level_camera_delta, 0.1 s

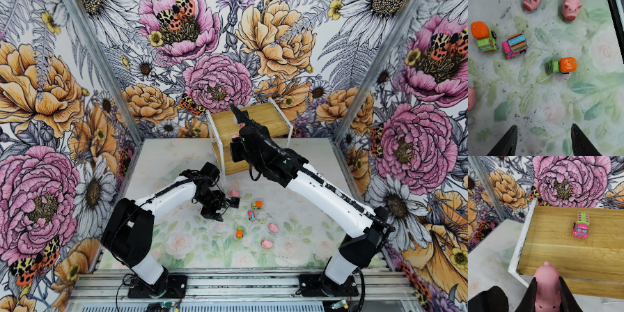R 15 508 498, -36 41 84, 92 1 39, 23. L -42 787 364, 45 89 -9, -21 1 -98, 51. Camera 893, 1 77 64, 100 -1 0

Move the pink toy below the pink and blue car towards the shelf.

R510501502499504498495 L541502486497509493501
